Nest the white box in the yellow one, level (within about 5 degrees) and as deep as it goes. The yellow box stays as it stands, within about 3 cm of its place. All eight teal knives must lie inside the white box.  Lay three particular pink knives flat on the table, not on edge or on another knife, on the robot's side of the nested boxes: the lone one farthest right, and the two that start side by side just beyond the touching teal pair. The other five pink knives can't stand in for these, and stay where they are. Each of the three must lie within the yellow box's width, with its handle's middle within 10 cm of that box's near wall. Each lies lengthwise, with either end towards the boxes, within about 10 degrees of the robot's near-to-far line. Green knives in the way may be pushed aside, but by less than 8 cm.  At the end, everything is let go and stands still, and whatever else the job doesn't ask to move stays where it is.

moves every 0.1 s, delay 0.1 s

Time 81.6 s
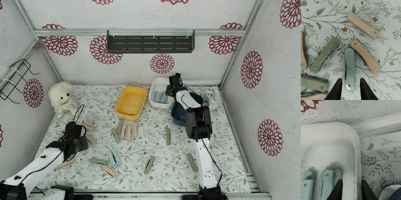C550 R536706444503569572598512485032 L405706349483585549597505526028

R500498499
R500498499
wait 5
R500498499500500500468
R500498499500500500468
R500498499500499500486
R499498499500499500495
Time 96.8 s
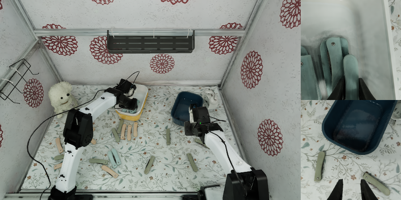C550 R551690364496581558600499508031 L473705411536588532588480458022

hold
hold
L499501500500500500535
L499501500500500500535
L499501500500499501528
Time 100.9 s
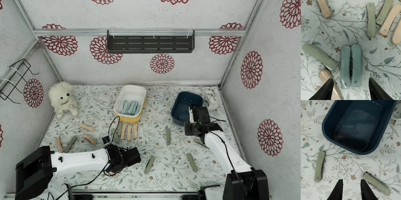C550 R551690364496581558600499508031 L452706330474585546590504543055

hold
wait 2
L499511501
L499521501
L497532502
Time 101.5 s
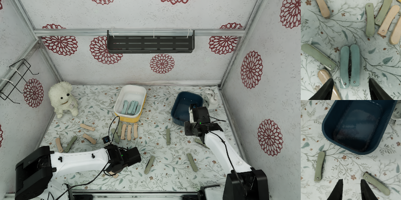C550 R551690364496581558600499508031 L453706331476585547590502543055

L494542502498500503500
L494540502498500503500
L495533504
L496522503
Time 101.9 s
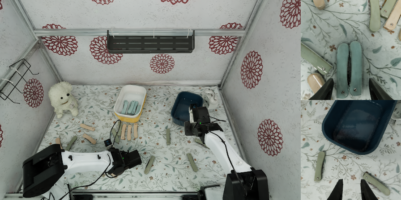C550 R551690364496581558600499508031 L453715331475585546590503543055

L496515502
L494512500498501503500
L493512499498501503500
L492512498498500504500
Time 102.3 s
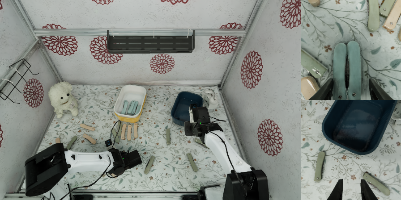C550 R551690364496581558600499508031 L454716332477585548590501543055

L492512498497500504500
L492512497497500503500
L493511496496500502500
L496508495496500501500
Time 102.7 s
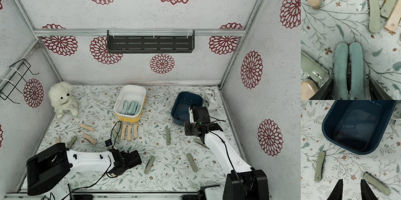C550 R551690364496581558600499508031 L452718333474584548590503543055

L503500498
L503500498
L503500498
L503500498
L503500498
L503500498
L503500498
L503500498
L503500498
L502500498
L502500499499500499460
L502500499499500499460
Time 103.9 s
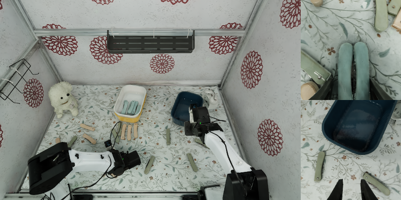C550 R551690364496581558600499508031 L451719332473584547590505543050

L501500499499500499460
L501500499500500499460
L501500499500500499460
L501488502
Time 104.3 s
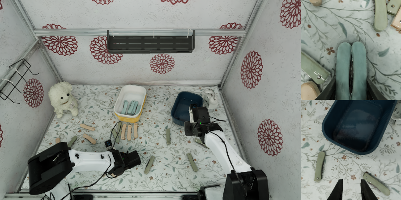C550 R551690364496581558600499508031 L451719332474584547591505542044

L502476505
L503452514500503499490
L503431524502507500490
L502422542505511502490
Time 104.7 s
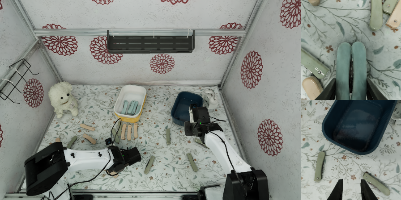C550 R551690364496581558600499508031 L453714333477588542591504541045

L501424553505514504490
L499444564504517508490
L501459572503519509490
L505475578503521509490
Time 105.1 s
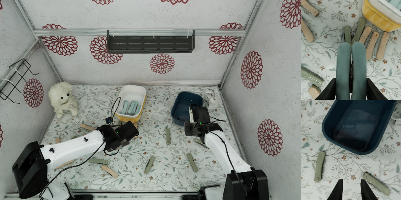C550 R551690364496581558600499508031 L456692351486587547595498532045

L509483582503523508490
L513482585505523505490
L517478589507523503490
L518476590508522502490
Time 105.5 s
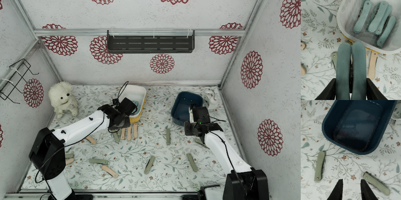C550 R551690364496581558600499508031 L458689375491589545599503513045

L517476590508520503490
L515487586507518503490
L512497581505516504490
L506521559503511505490
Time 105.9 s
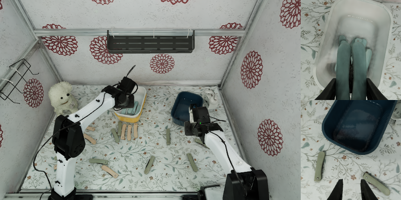C550 R551690364496581558600499508031 L464685404502587550600500495045

L502539542502507505490
L498545522502503505490
L501538521505501503490
L500526520507499502490
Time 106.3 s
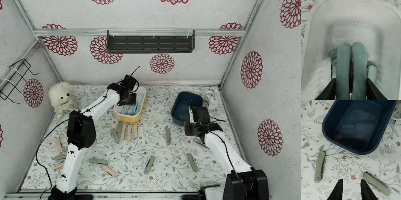C550 R551690364496581558600499508031 L466699414504589545599503485045

L500516522509498501490
L498506520509497501490
L496500517508497501490
L495498515508497502490
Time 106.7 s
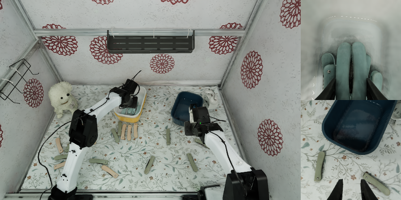C550 R551690364496581558600499508031 L467705416506589546599502484045

L495498513507497502490
L495498512506497503490
L495496512506497502490
L494497511506497503490
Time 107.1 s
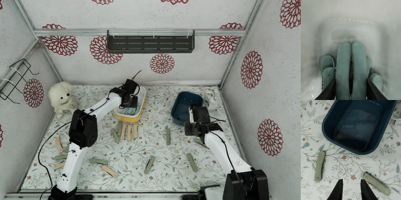C550 R551690364496581558600499508031 L467705417506588547599502483045

L495498509505497502490
L496499506503498502490
L497501502
L498502500
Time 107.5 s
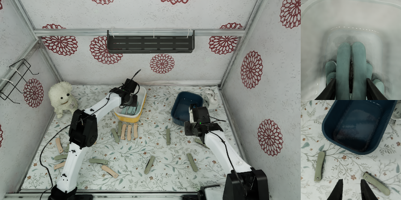C550 R551690364496581558600499508031 L466704419504585552599504486045

L499502499
hold
hold
hold
L501501499499500500514
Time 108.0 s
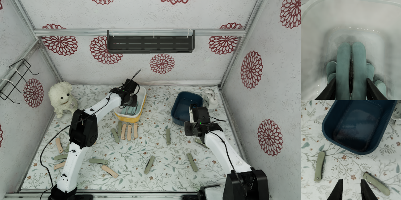C550 R551690364496581558600499508031 L466705420503585552599505486045

L501500499499500500513
L501500499499500500512
hold
hold
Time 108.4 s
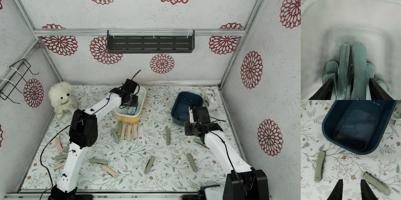C550 R551690364496581558600499508031 L466705420503585552599505486056

hold
L501485500502500498500
L501471502505500497500
L502453502508500496500
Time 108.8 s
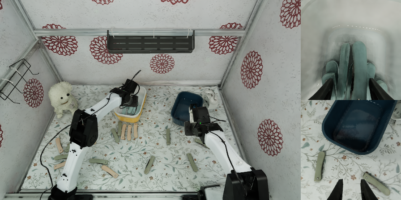C550 R551690364496581558600499508031 L465705419502586551599505486056

L502434502512500494500
L499418497511500494500
L496408493510501495500
L486417474507502497500
L475433455503502498500
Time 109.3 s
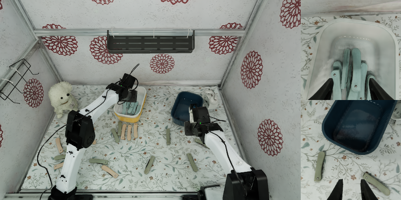C550 R551690364496581558600499508031 L465690419505582557599503486056

L465461436500503500500
L462479432500504500500
L463491434500504500500
L467494439502505499500
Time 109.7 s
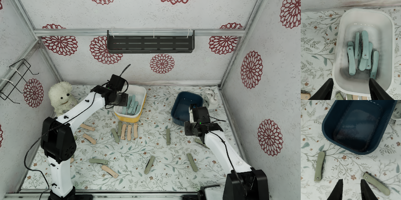C550 R551690364496581558600499508031 L453680399504584554599505485056

L469493442504505498500
L469492441504505497500
L470491444505505497500
L471493446505505497500
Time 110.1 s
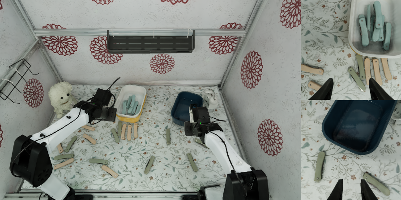C550 R551690364496581558600499508031 L441682378504586551598507482056

L478495457504504497500
L485497466503504498500
L494497482502503498500
L499500489501503498500
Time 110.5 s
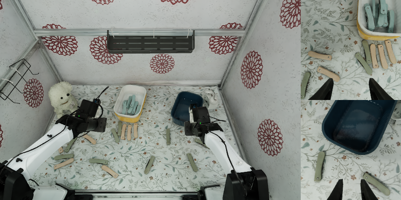C550 R551690364496581558600499508031 L433681365505584554598506480056

L500500493
L501500494
L501499494
L501498495
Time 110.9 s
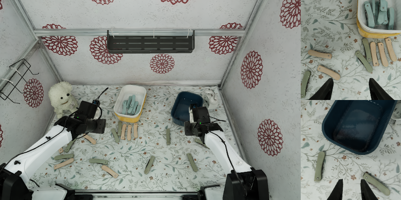C550 R551690364496581558600499508031 L432682364506584553598506479056

L501498496
L501497499
hold
hold
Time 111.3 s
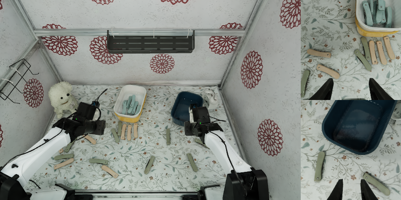C550 R551690364496581558600499508031 L432681362508584554597505478056

hold
hold
hold
hold
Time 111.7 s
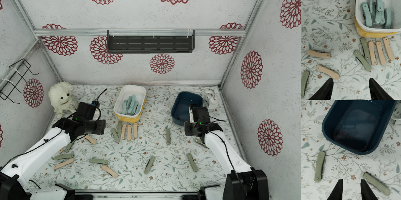C550 R551690364496581558600499508031 L433681363508584554597504478056

hold
hold
hold
hold
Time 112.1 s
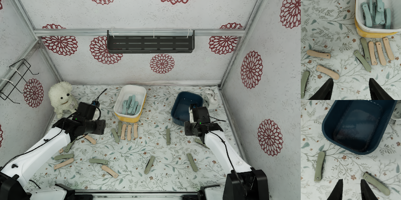C550 R551690364496581558600499508031 L433681363508584554597504478056

hold
hold
hold
hold
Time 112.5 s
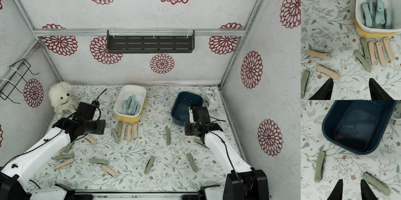C550 R551690364496581558600499508031 L433681363508584554597504478056

hold
hold
hold
hold
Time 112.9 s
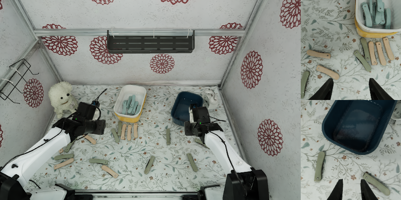C550 R551690364496581558600499508031 L433681363508584554597504478056

done
